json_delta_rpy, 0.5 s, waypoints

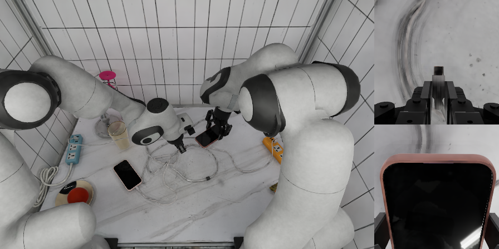R 502 -177 73, -21 24 -95, -79 -61 3, 72. L 412 -20 82, 12 -21 -97, -90 -44 -1, 10. Camera -111 -49 892, 63 0 -78, -1 -100 -1

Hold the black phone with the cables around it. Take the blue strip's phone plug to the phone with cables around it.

{"right": {"position": {"x": 8.6, "y": 6.8, "z": 2.7}, "rotation": {"roll": -0.1, "pitch": -1.5, "yaw": -21.8}, "grip": 0.38}, "left": {"position": {"x": 51.2, "y": 23.0, "z": 4.7}, "rotation": {"roll": 0.8, "pitch": 1.3, "yaw": -11.3}, "grip": 0.00}}
